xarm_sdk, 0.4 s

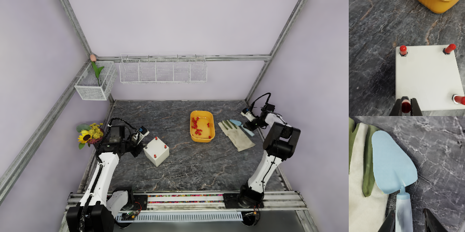R 458 -460 41, 43 18 -88, 52 -85 8, 35. L 256 224 160, 46 -52 -72, -74 -67 1, 9. Camera -124 60 877, 63 -1 -78, -2 -100 0
right.set_servo_cartesian([458.2, -460.1, 41.0, 174.8, -27.5, 33.9])
right.set_gripper_position(324)
left.set_servo_cartesian([255.7, 223.8, 160.1, 179.4, -43.8, -47.4])
left.set_gripper_position(80)

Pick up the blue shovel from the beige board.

right.set_servo_cartesian([456.6, -455.7, 21.4, 175.4, -27.2, 34.1])
right.set_gripper_position(332)
left.set_servo_cartesian([256.7, 225.7, 158.2, 180.0, -43.5, -47.2])
left.set_gripper_position(34)
